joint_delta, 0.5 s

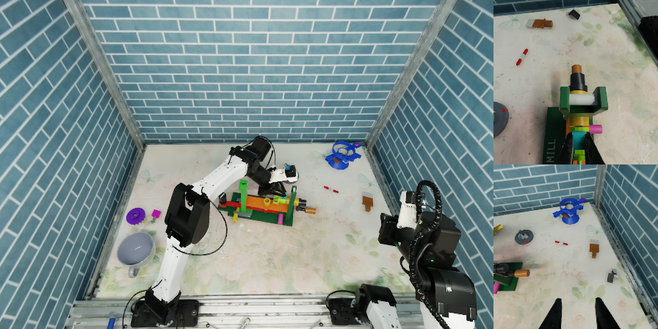R joints -10 28 54 -57 1 1, 186 -342 291, 84 -16 -53, -19 -98 0, 32. L joints -35 127 114 -55 44 57, 349 -77 166, -17 -72 -67, -98 19 4, 12. Camera -126 62 903, 64 -1 -77, -1 -100 1

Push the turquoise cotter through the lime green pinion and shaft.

R500500500500500500501 L497501465531496498488
